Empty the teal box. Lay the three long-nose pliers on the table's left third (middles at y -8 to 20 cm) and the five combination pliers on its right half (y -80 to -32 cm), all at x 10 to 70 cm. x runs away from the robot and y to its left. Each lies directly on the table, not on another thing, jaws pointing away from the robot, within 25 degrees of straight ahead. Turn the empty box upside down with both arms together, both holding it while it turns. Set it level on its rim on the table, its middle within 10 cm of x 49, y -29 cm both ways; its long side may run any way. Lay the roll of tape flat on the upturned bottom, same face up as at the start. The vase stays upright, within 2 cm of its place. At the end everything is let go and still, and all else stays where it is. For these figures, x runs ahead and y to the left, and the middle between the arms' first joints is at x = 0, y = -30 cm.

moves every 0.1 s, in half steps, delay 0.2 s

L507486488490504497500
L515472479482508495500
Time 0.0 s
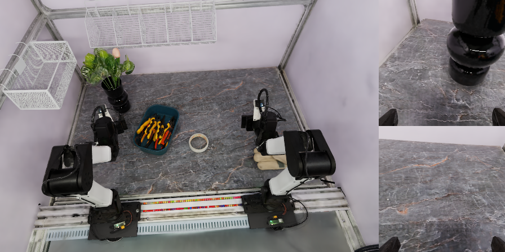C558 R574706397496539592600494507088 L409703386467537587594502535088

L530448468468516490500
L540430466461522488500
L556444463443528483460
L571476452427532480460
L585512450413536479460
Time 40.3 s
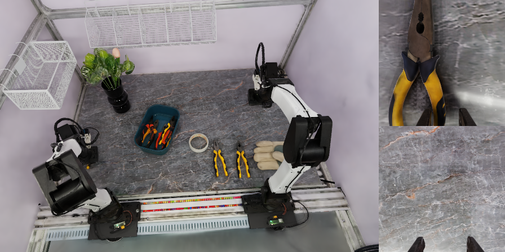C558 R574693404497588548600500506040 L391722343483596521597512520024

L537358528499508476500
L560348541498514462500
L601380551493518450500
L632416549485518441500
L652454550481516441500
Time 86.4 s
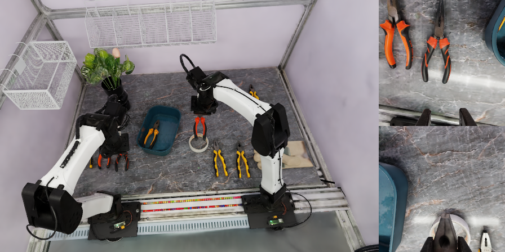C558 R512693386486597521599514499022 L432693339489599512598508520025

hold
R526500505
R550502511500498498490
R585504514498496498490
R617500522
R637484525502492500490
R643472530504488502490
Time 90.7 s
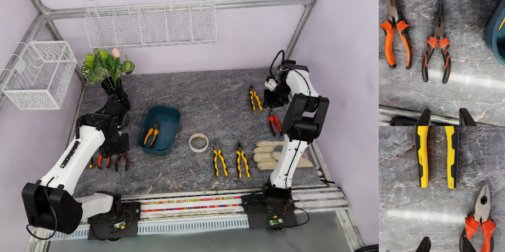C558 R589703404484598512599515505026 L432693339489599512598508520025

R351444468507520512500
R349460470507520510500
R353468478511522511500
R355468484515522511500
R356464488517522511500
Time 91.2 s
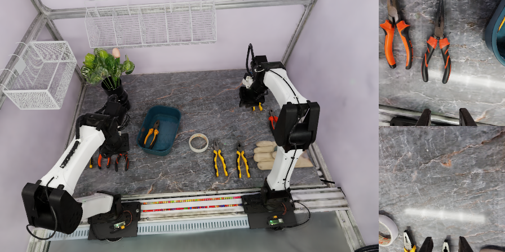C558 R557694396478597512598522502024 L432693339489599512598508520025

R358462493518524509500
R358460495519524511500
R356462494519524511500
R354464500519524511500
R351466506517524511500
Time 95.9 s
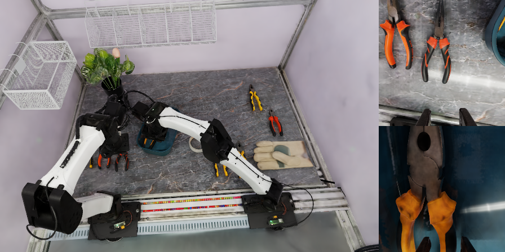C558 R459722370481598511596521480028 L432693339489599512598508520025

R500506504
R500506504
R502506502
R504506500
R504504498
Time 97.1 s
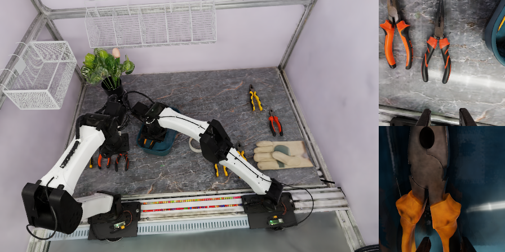C558 R458723370480598510596521480028 L432693339489599512598508520025

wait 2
R500500500500500500471
R500500500502500500471
R498500502502500500484
R500500502502500500484
R500500502502500500484
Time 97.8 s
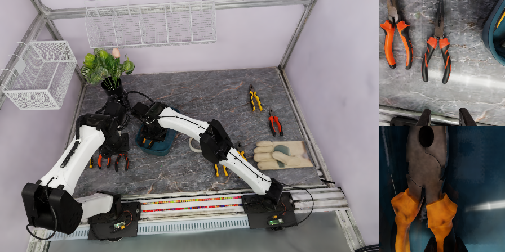C558 R458723370481598510596521479016 L432693339489599512598508520025

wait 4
R502478504
R504456506504500500490
R506422506510500505490
R504390508516500509490
R515352511523502517490
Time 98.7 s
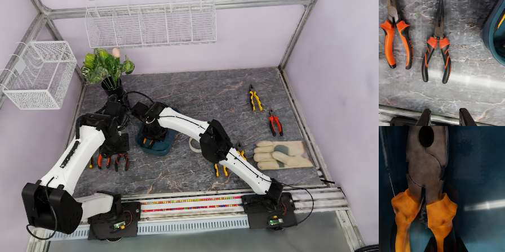C558 R459722369482598509596519479016 L432693339489599512598508520025

R527308515529502524490
R567304522529494528490
R588318533528484532490
R618366538523474527490
R622404542517470523490
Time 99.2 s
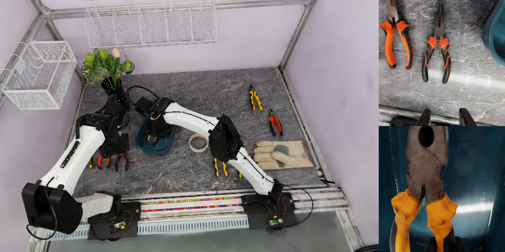C558 R469709368482597514596520481016 L432693339489599512598508520025

R600430535515466523490
R579436524513462521490
R547432514515464523490
R525428511515466525490
R500428508515474523490
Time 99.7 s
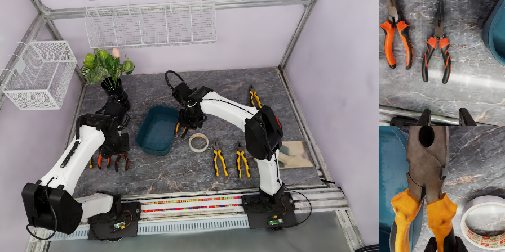C558 R499702374479597513597522490016 L432693339489599512598508520025

R486434507515482521490
R476438507515486521490
R476440505513490519490
R478438505513492519490
R478436505513492519490
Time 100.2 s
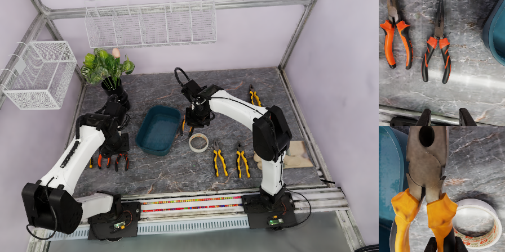C558 R503701375476596512597524499016 L432693339489599512598508520025

R478440507511494519490
R482456507509496515490
R486476507506498508490
R492492506
R496500504
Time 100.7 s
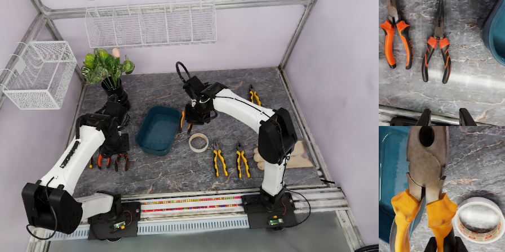C558 R501694375468593515595532504016 L432693339489599512598508520025

hold
R498504502
R500506500
R500506500
R500506500
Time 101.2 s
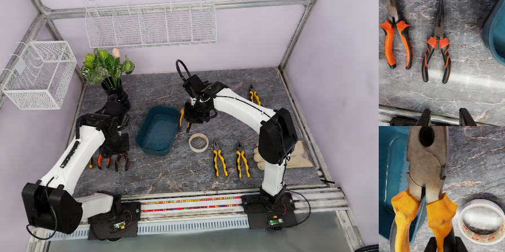C558 R501692376467593517594533504016 L432693339489599512598508520025

R500506500
R500506500
R500508498
R500506498
R524508503498498498490
R548508509498498496490
R587512515496494496490
R623514516494492494490
R651506516494488494490
R660494510496484494490
R658492502496478496490
R654498496494476496490
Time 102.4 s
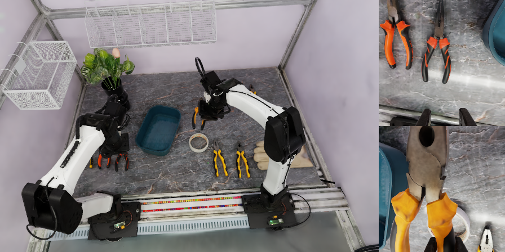C558 R519696382470594514595530504016 L432693339489599512598508520025

R653506492492474496490
R651510488490472495490
R649514486488472495490
R645518486486472497490
R629544491486474499490
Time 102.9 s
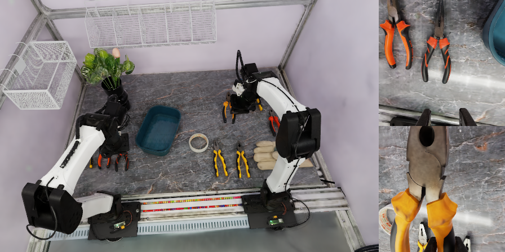C558 R552695389473595513596526510016 L432693339489599512598508520025

R614574494486474501490
R573608484486478503490
R541626482488482505490
R509618478490486507490
R499600482492490508490
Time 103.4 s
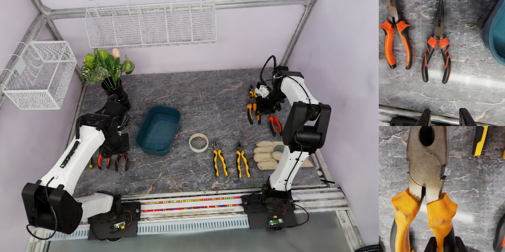C558 R579705391476597508596523517016 L432693339489599512598508520025

R497574486496494508490
R495558486496498508490
R493540482494498508490
R493530476492500508490
R492524470487500509514
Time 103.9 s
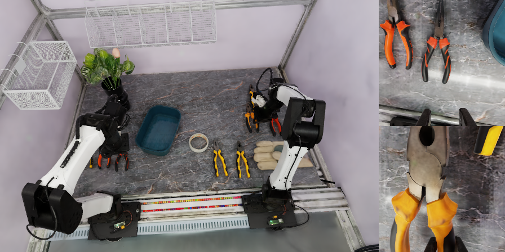C558 R580719392476597507595522522016 L432693339489599512598508520025

R492522466485500509511
R490520465485500509509
R492522464484502507500
R494522464484502507500
R498518468486502505500
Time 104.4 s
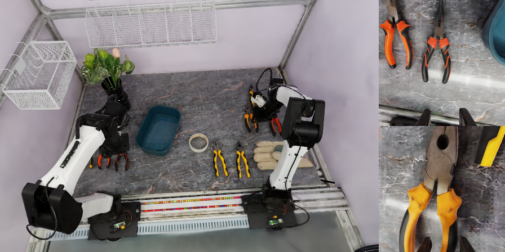C558 R580720393475596509595523524027 L432693339489599512598508520025

R497514476490502503500 L507502522504508496510
R497508484492500502500 L514502545506514492510
R498480492 L526502583511526487506
R502452496 L536500614517536481500
R504410500 L545496643523544473500
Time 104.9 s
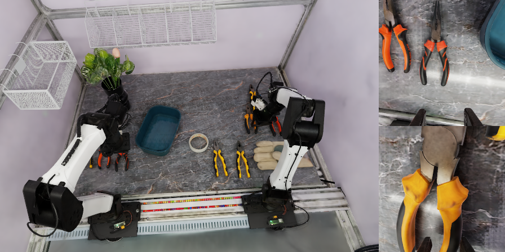C558 R579723389472596504594526521027 L433694342490599512598508516034

R504376504 L550496657526552469500
R504354498506500498500 L550494653528552469500
R501342486508500498500 L549492643528550471500
R499362480506500498500 L542490612523544475500
R499386478 L537488590521536479500
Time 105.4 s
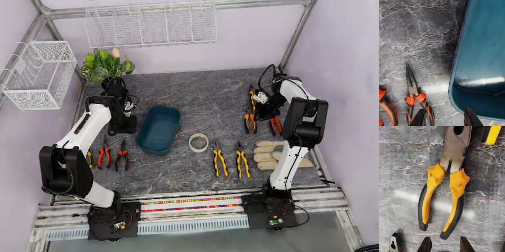C558 R580711389472596501594528520027 L438695364506598519600495495034

R499428480 L525490557515524485500
R501456484 L516490533511514489500
R503468490 L509490518506508492500
R502468498508500496500 L505492514506504494500
R504470504510500497500 L505492514506504494500
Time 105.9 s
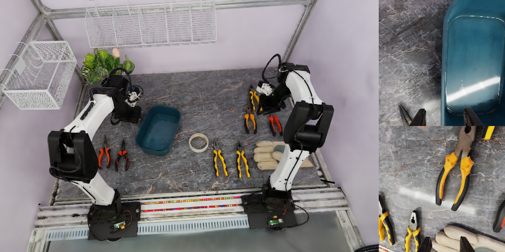C558 R579695387471596500594528520027 L444695379519595525596487475034

R504470506512500497500 L503494512504502494500
R504470506510500497500 L503494510504502494500
R504476506508500496500 L502496508
R504486504506500496500 L502500506
L502500502
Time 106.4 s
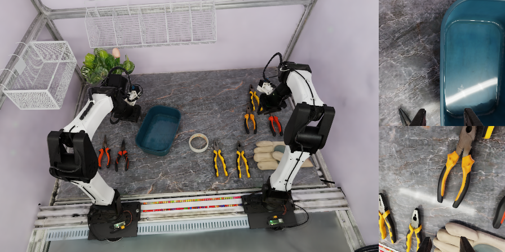C558 R579692387471596502594527521027 L444695380522594527595485474034

R504506500
R502508500
R502508500
R500508500
R500508500
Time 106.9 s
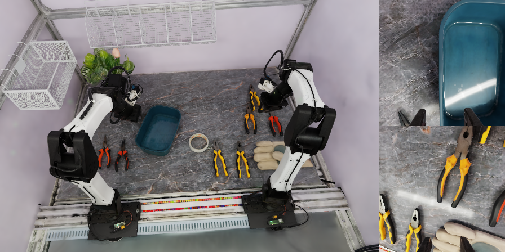C558 R579691387473596504594526521027 L445695380523594527595485473034

R500506498
R500504500
hold
hold
L502522504
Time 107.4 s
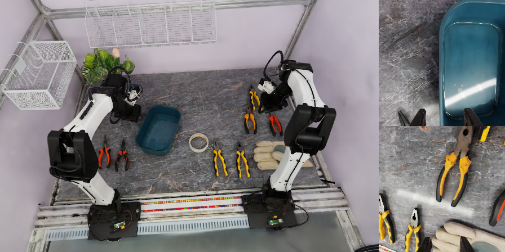C558 R580691387473596504594526521027 L445695380523594527595485473034

L506546506
L510572509
L512596505
L512592505
L514578507
L516564507
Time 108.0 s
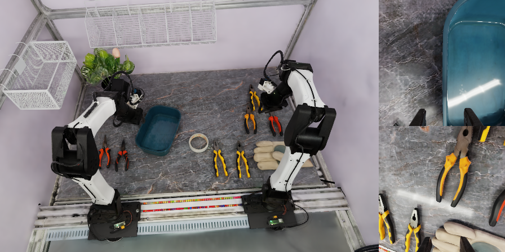C558 R580691387473596504594526521027 L445704382523594527595484473034

L514558507
L510544503
L504530498
L502518494
L500516492
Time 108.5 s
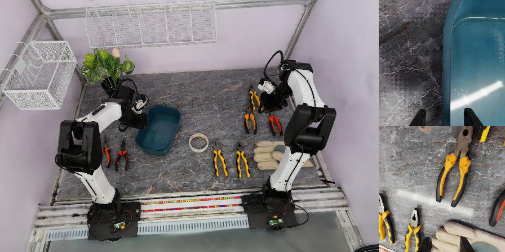C558 R580691387473596504594526521027 L447713384524593528595484472034

L501518488496498504500
L501518486494498504500
L501516486494498504500
L500510492
L498508494
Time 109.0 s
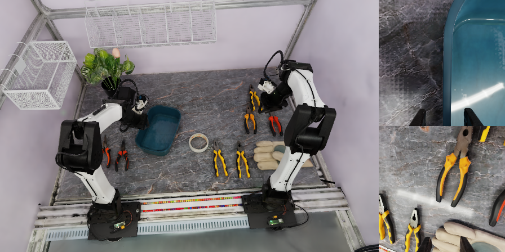C558 R580691387473596504594526521027 L447714384523593528595485473034

L498506496
L500504496
hold
hold
hold
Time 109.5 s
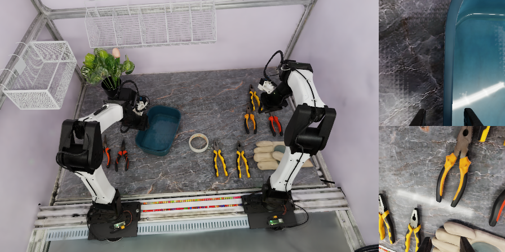C558 R580691387473596504594526521026 L447716383522594527595485474034

R491506518510492505540 L500500498500500498466
R482510535520486505540 L500500498500500500466
R469516564538472510540 L500500498500500500486
R457518588551462515522
R440516609567452516513
R432512621577444518500
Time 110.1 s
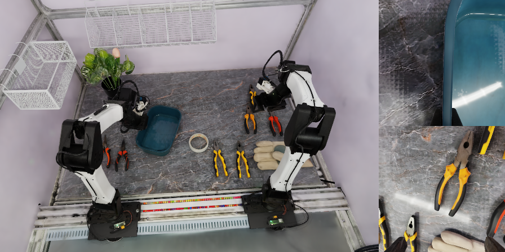C558 R578694391471595510592526528080 L448715383523593527595484474005

R426504620585440516500 L498478500
R426492618591438515500 L498458500
R424480608594438511500 L506422504500498500497
R421468600596436509500 L514390509502496500497
R420460584598436507500 L547378528504484498497
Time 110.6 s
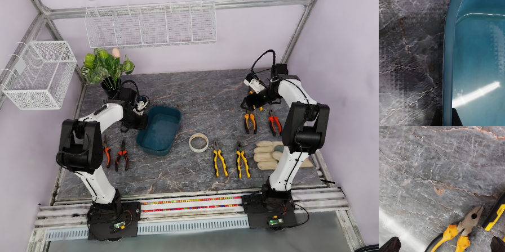C558 R568700407455583535576515563087 L448714383523594526595484474005

R418456570598436507500 L580376546506474494497
R419452550600438505500 L607388556505464490497
R420446540600438503500 L613412560501456488497
R421442522602440501500 L595442553495452490497
R423438512604440499500 L580452546492452492497
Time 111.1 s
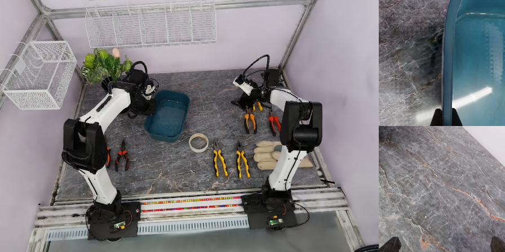C558 R555699418437558551550480584087 L461695391519593531597486481004

R426440492604442497500 L556456535494458492497
R427440482604442497500 L543456528498466492497
R432442464606444498500 L519466515500476494497
R434444455606446496500 L505474510500484496497
R439450439606448496500 L500480506500490496497
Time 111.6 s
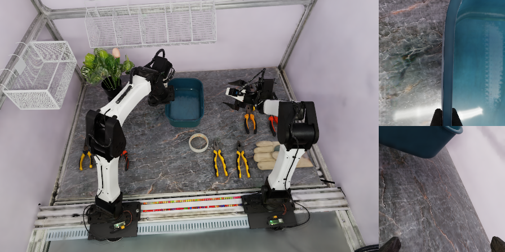C558 R542695417420531551522437574087 L477689399515593532599483501004

R442450431606448496500 L502482508502492494497
R450456429600452495500 L505480510504494494497
R456460430594458495500 L505478512506496494497
R467464442578466496500 L505480512506498494497
R473470450564472497500 L503486510504498496497
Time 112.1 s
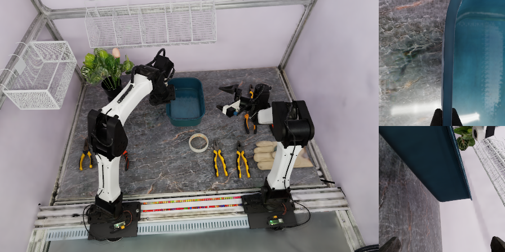C558 R532691406407509535504406535087 L477688398513594531598484507004

R482478469544482498500 L504492506
R489486481528490499500 L504496504
R493492490518494499500
R494494494512496501500
R494498494508498500500
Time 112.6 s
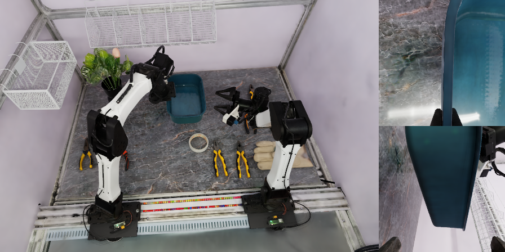C558 R529687400403502524500400507087 L478685400514593533598482508004

R496498496506498500500
R496498496
hold
hold
hold
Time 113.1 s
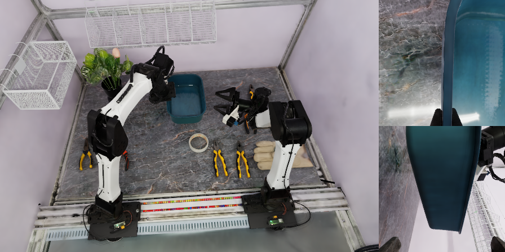C558 R528687399403501523500400503087 L478686400514593533598482508004

hold
hold
R482502503500494500500
R466502508500488500500
R439502513500476500500
R423496520502470500500
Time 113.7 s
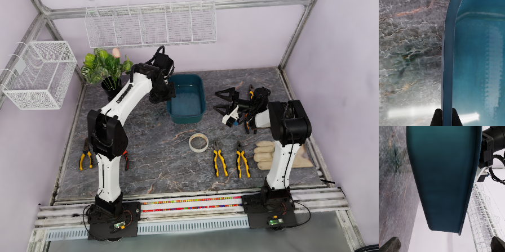C558 R527687399402501521500400503087 L478686400514593533598482508004

R421494518500468500500
R425498512496468500500
R444500507494474500500
R458500506492480498500
R480500505492488498500
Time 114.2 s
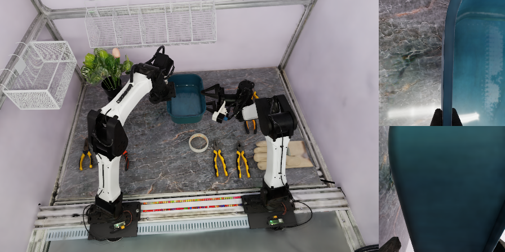C558 R512687401400500501500400499087 L478686400514593533598482508004

R492496506494494498500
R500498506496498500460
R500500506496498500460
R500498506496500500460
R500496508496500500460
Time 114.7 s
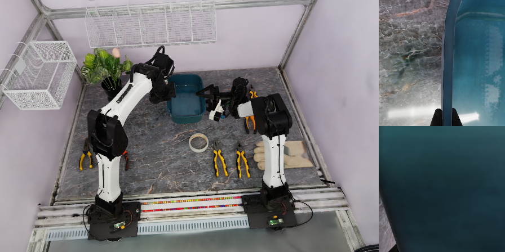C558 R508688401400500494500400501067 L478686400514593533598482508004

R502496506496500500460
R502496506496500500460
R502496504
R502496504
R502498504
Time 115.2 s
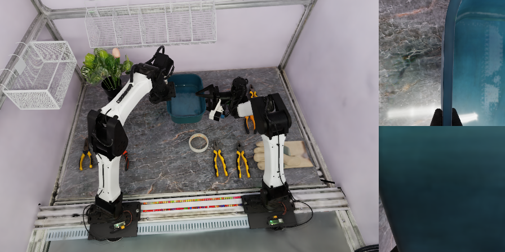C558 R508688402400500494500400501066 L477686400514593534598482508004

R502498502
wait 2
L500500498500502500521
L500500498500502500521
L498498498500502500516
R500494500510500501490 L498496498
R500494500512500501490 L498496498
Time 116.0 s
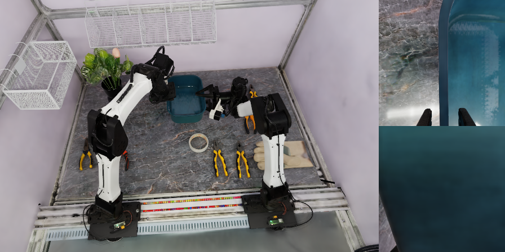C558 R508688402400501493499400507066 L478686400515593533598481507024

R500494500512500501490 L498496498
R500492500510500503490 L498498498
R500492500508500502490
R500492500506500502490 L495474490
R500496500 L491452483
